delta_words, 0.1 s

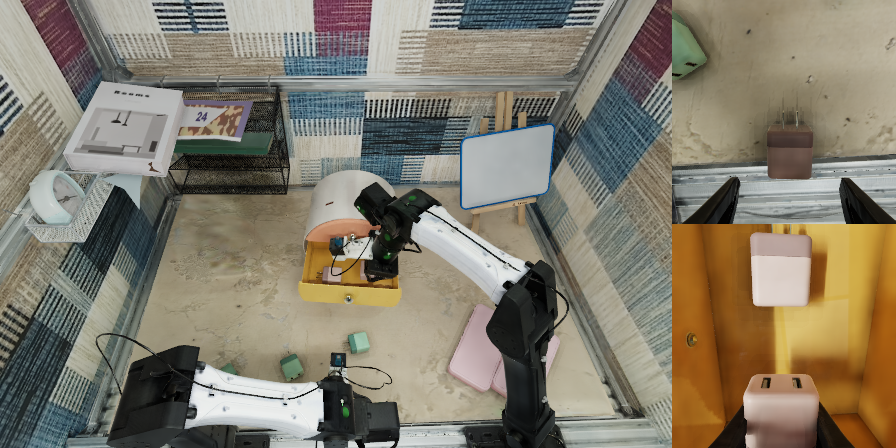R 84 731 459, -22 97 8, 9 -6 99, 41. L 2 824 171, 1 96 27, 100 1 -5, 72. Camera 885, 0 77 63, 100 0 0

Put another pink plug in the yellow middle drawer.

R left 1 down 3 away 2 tipaway 0 close 11 L right 3 down 5 tipright 1 open 1
